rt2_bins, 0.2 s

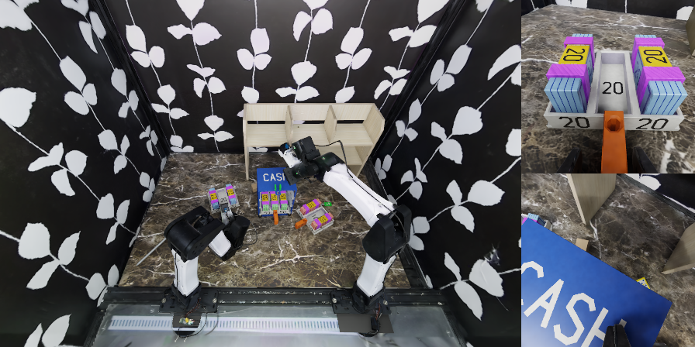R 414 -54 221, 50 34 -80, 57 -82 1, 2. L 336 207 21, 87 32 -37, 35 -94 0, 40. Camera -134 55 883, 64 0 -77, 1 -100 1

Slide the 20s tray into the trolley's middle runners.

0 128 128 128 128 128 128 247 128 128 128 128 128 128 144
